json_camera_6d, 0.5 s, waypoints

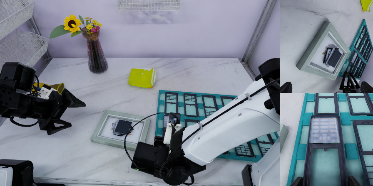R 103 162 593, 13 -12 98, 99 8 -12, 54. L -211 69 568, 59 24 77, 60 -77 -22, 85. Camera 558, -2 -73 -68
{"right": {"position": [0.103, 0.162, 0.593], "rotation": [0.065, -0.990, -0.128, 0.989, 0.081, -0.121], "gripper": 0.054}, "left": {"position": [-0.211, 0.069, 0.568], "rotation": [-0.536, -0.591, 0.603, 0.600, -0.769, -0.221], "gripper": 0.085}}

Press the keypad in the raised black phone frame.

{"right": {"position": [0.107, 0.169, 0.597], "rotation": [0.066, -0.990, -0.124, 0.990, 0.081, -0.119], "gripper": 0.040}, "left": {"position": [-0.211, 0.071, 0.567], "rotation": [-0.535, -0.589, 0.606, 0.600, -0.770, -0.217], "gripper": 0.085}}
